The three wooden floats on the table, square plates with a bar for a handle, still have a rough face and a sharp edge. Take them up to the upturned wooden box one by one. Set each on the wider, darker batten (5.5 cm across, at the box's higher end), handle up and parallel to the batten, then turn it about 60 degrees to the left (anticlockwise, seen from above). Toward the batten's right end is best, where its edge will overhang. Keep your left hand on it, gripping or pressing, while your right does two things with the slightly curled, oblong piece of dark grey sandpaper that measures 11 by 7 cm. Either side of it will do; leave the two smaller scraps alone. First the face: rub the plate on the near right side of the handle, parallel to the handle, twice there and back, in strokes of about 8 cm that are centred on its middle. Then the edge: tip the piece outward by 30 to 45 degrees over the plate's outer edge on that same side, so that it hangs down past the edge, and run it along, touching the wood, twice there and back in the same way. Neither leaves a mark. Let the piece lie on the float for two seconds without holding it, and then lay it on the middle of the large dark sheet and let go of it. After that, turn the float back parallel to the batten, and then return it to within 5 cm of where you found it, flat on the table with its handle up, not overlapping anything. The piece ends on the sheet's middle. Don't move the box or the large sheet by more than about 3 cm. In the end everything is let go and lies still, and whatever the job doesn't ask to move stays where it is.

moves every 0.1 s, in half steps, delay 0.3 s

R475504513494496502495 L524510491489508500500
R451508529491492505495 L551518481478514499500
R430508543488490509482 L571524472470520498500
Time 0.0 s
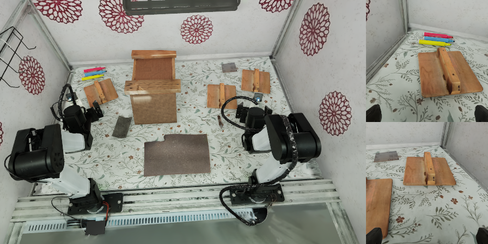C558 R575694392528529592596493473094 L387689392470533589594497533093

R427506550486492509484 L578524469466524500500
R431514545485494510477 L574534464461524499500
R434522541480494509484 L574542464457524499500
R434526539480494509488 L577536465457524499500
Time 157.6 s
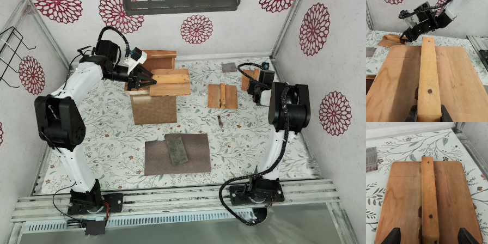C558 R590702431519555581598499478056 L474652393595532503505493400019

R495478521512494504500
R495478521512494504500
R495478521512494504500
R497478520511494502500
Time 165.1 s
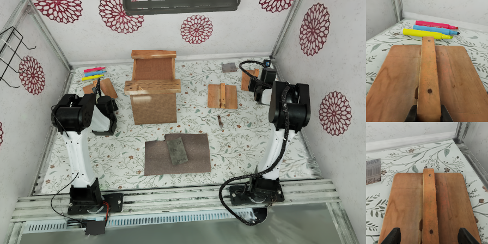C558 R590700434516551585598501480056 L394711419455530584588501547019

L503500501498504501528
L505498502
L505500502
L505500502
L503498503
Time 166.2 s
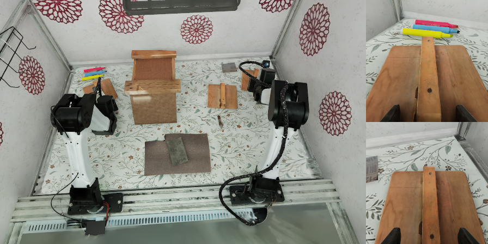C558 R590706436516554583598501480056 L394709419456531584589503546055

R506514517510500498500 L509456484
R504504511508500499500 L504462482
R505494509508500499500 L503466480504496499500
R504494505 L503468480
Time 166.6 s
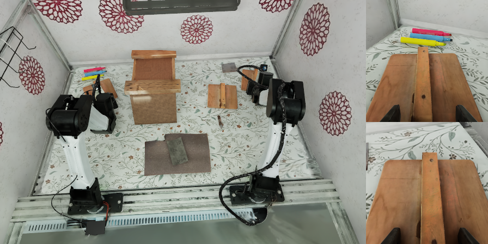C558 R590712438516554583598501480056 L396704418457530585590503544055

R504494505 L503468480504496499500
R504494505 L501468478504494499500
R504496505 L501468478504494499500
R503496503 L498470484506494500500
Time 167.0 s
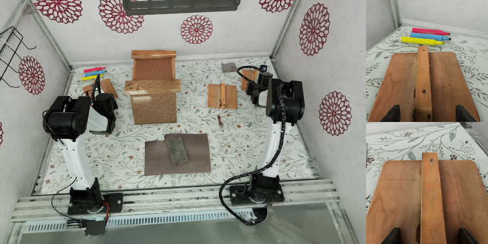C558 R590712438516553583598501481056 L397703415458532585590504543055

R501498502 L498472488506492500500
L495476493508492499500
L495476493508494499500
L496474495508494499500
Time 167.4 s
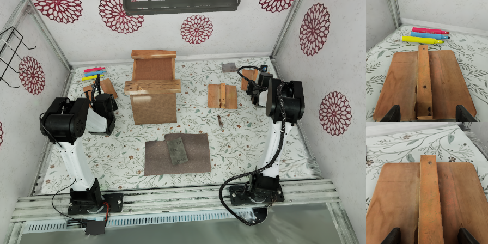C558 R591711439517551584598501480056 L398702413458533584590505543055

R497504499 L496474495508494499500
R499504498 L497474497508494499500
R499504498 L497480499508496497500
R499504498 L497490499
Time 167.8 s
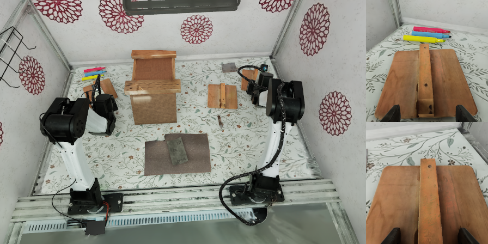C558 R591711439516550585598501480056 L398701413457533584590505544055

R499504498
R499504498
R499504498
hold
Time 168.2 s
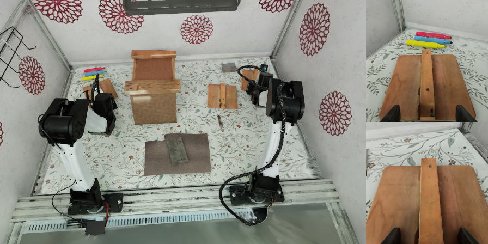C558 R591711439516550585598501481056 L397699412456531584589503546055

hold
hold
hold
hold
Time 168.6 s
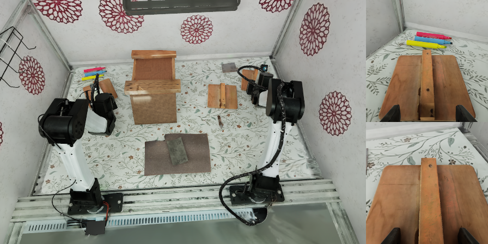C558 R591711439516550585598501481056 L397699412456530584589502546055

R499502498498500501460
R499502498498500501460
R499502498498500501463
R499502498498500501481
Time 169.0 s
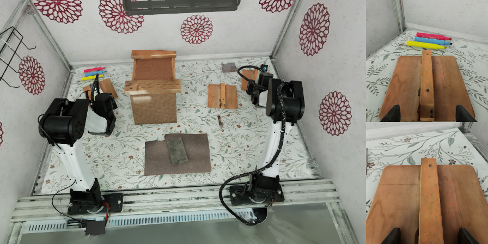C558 R591711439516550585598501481037 L397699413456530584589502546055

R499502498498500501481
R499502498498500501481
R497474497498496501490 L510478498498516501500
R492444495498492501490 L521456494498532501500
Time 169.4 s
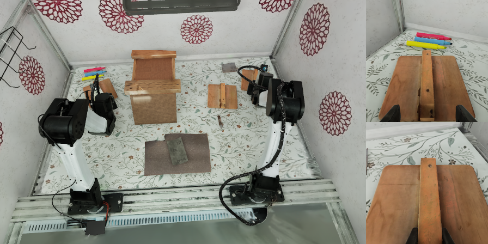C558 R591711439516550585598501481019 L397699413456530584589502546055

R484418491498488501490 L531438491497546499500
R475396490500486500490 L533434492496554501500
R465378492506484500490 L539448490492558501500
R459368494510484498490 L548464486486562503500
R452372490512482498490 L554470484484564502500
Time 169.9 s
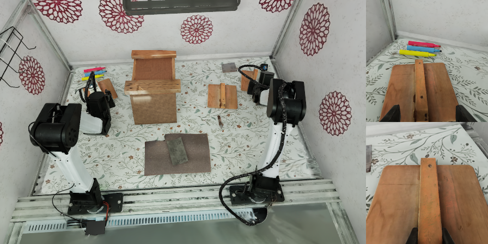C558 R589708437512556582599502484019 L400687412469526591595499532055

R442378487512480498490 L555470482484564502500
R433386486512478498490 L556464484486566503500
R431392481510476498490 L556454486488566502500
R430396477510476498490 L559442487492566501500
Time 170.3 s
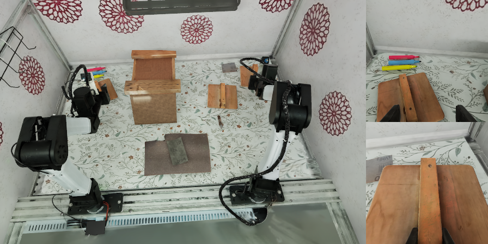C558 R584694434507555583600502490019 L405677410494528596600500507055

R429398475511474500490 L562440483494566500500
R426400474511472500490 L564444478494566500500
R424402473511472500490 L566448476492566501500
R421404472511470500490 L568448471491566499500
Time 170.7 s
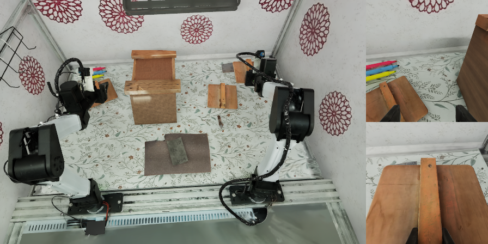C558 R575684431497555583600503501019 L411668409520530593598500479055

R419400472511470500490 L569448468493564498500
R418398473513468501490 L572450465495564498500
R418394475515466501490 L573456462493564498500
R418390475516464503490 L575460462492564496500
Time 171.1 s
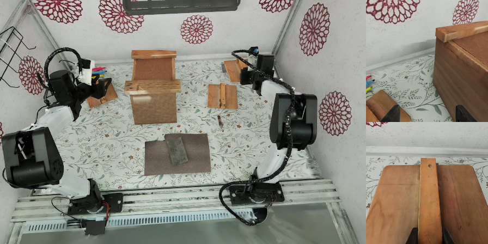C558 R564677425486557581599504514019 L420659407545531584588500453055

R418392473516464503490 L578470463490564497500
R414394470516462503490 L582488463487566494500
R413396466516460503490 L590498460485566495500
R412400464514458503490 L592500460485566495500
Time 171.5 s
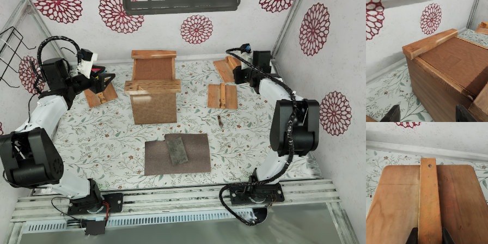C558 R553669421473557578595505529019 L429648404565530570573503431055

R411400462515458505490 L590496456487564494500
R411404460515456505490 L588496455486564492500
R409406457515454505490 L587500453486564492500
R409408455515452505490 L586504451484564491500
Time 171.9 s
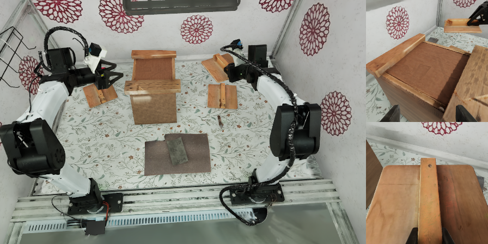C558 R541662417459557571589507546019 L441645401581533548550502413055

R408410453515452507490 L586508449484564491500
R407416451514450508490 L559510451481546490500
R407424449511450507490 L533508456481528488500
R407432449509448507490 L513504461481514488500
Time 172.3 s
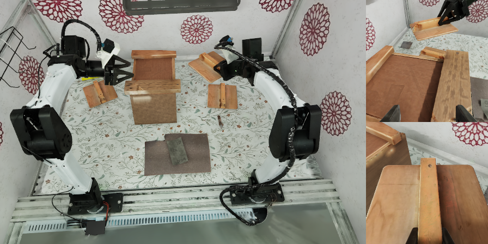C558 R529655412444555562577507563019 L455644399591535523523503403055

R407446451507446506490 L509496473484510487500
R407464449504444505490 L508494480487508488500
R408470447502442506490 L506494483487508488500
R406478443503442508490 L506494487488506490500
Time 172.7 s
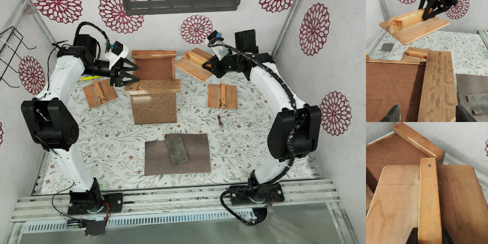C558 R516646405430552549560507579019 L459646395592536513513501401055

R408482442503440509490 L504498492490504491500
R435484451503456508490 L502502495492502495500
R446496458503458508490
R456504463503460509490
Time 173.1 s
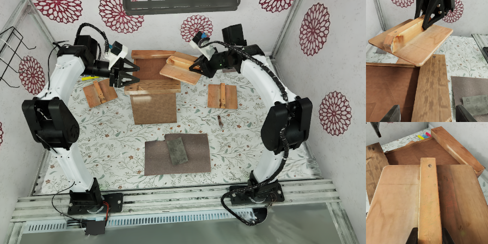C558 R502646400420552529538508592019 L459645393594533509510497401055

R455506465505458509490
R463500469503466509490
R473496472503470509490
R481492473504472511490
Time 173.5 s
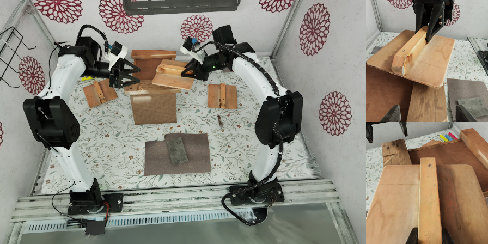C558 R496650397416552514522508597019 L460645392595531507509494401055

R483492478504474511490
R485496478502476510490
R486496480501478508490
R490500478498478507490
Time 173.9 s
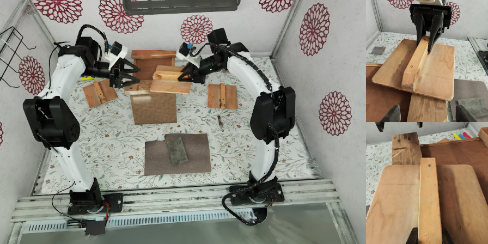C558 R494654395414551506511508599019 L460645393595531507509494401055

R492506477496480506490
R494510477496482506490
R496508478493486505490
R496508478492490501490
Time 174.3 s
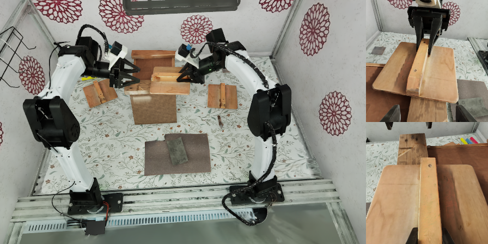C558 R493654395413549500503505600019 L460645393595531507509494401055

R497510480489492500490
R497510480489494500490
R499510481489494500490
R499510481489494500490
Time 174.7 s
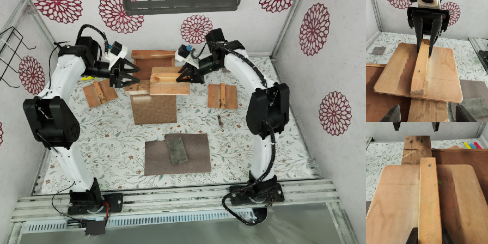C558 R492654395412548498499503600019 L460645393595531507509495401055

R498510484489496500490
R499510485491496499490
R498508490493498498490
R497508492
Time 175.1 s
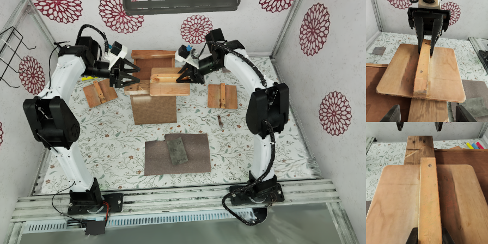C558 R492654394412547496497504600019 L460645393595531507509495401055

R499508496
R499508496
R499508498
R499508498
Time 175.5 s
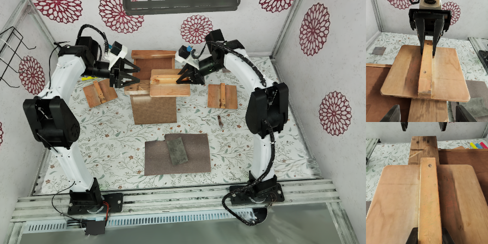C558 R492654393412547494496506600019 L460645393595531507509495401055

R499506498 L524508502
R499508498 L546514504500504500500
R499506498 L542514504
R499506498 L547516500501504502500
R499506498 L539520503501502502500
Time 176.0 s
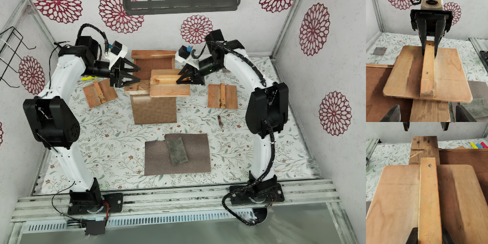C558 R492654393412547494496506600019 L461646394595531507509495401055

R499506498 L537526503
R499506498 L528518500
R499506498 L522518501501500502495
R499506498 L515518501501500502495
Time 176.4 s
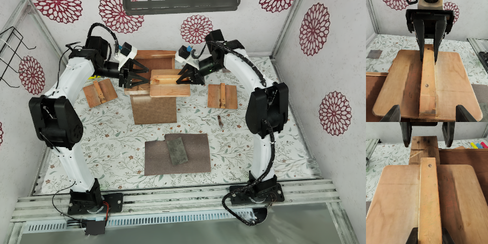C558 R492654393412547494496506600019 L469648394595530504506494400055

R499506498 L515520499
R499506498 L514524497
R499506498 L514526497
R499506498 L512526498
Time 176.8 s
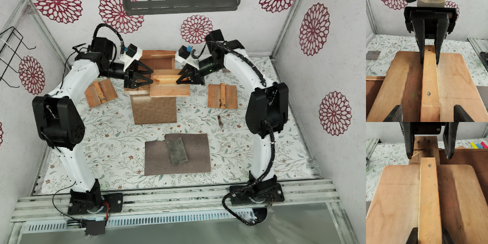C558 R492654393412547494496506600019 L472649395595530504506495400051

R499506498 L512526498500500504500
R499506498 L509520497
R499506498 L508516497
R499506498 L505516496
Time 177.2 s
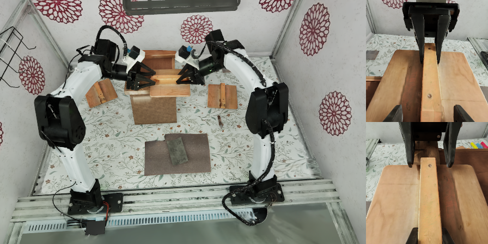C558 R492654393412547494496506600019 L473652395595530503505495400051

R499506498 L503516497
R499506498 L503516497
R499506498 L502516495
R499506498 L503514497
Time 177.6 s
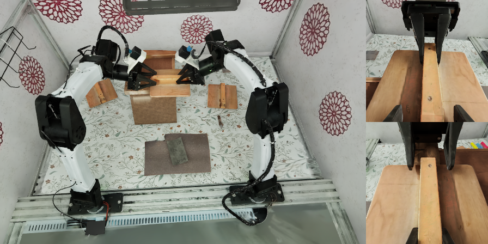C558 R492654393412547494496506600019 L474652395595530503505496400051

R499506498 L501508497
R499506498
R499506498
R499506498
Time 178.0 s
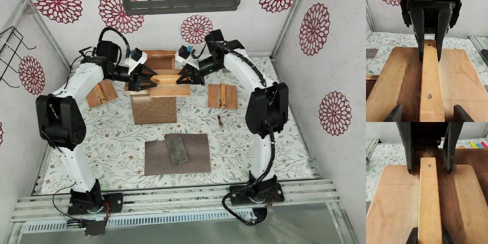C558 R492654393412547494496507600019 L474654395595531503505495400051

R499506498 L500502496
R499506498 L500502496
R499506498
R499506498
R499506498
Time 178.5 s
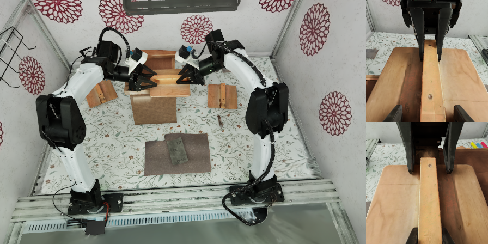C558 R492654393412547494496507600019 L474654395595531504505496400051

R499506498
R499506498
R499506498
R499506498
R499506498
R499480509508500505490
R498454518520500514490
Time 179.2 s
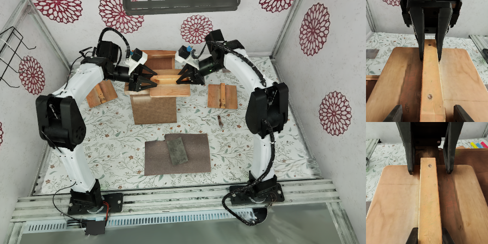C558 R492654393412547494496507600019 L474654395595532504505496400051

R498454518519500512490 L499500498497502499460
R498456518519500512490 L499500498499502498460
R498456518519500512490 L500498500501502497469
R498456518519500512490 L499498503502500499482
R497456516519500512490 L501498502502500499482
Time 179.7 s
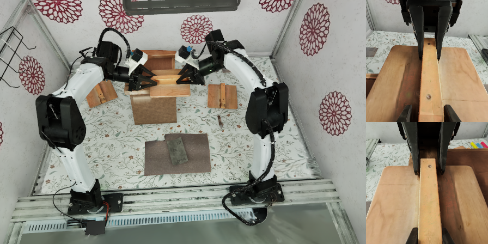C558 R492654393412547494496507600019 L474654394595532503505494400019

R500456517519500512490 L501498502502500499482
R499456515517500513536
R497456516517500513536
R499458513517500511528
R502466506511500507500
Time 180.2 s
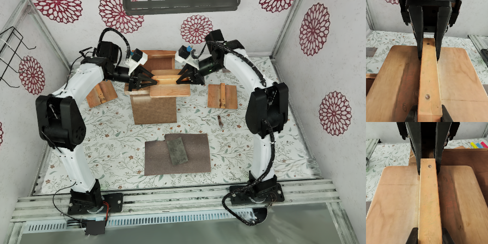C558 R492654393412547494496506600026 L474654394595532503505494400019

R504474499506500504500
R505482496
R506492498
R516486496492510495500
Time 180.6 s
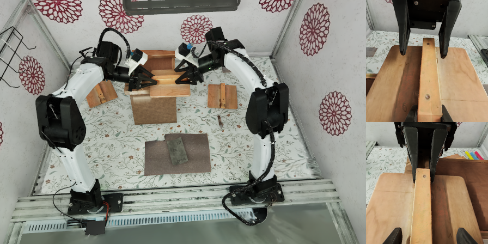C558 R491650395410543496495498600054 L474654394595532503505494400019

R527476492485516488500
R535452485488522492500
R540436481493524494500
R539438479499522496500
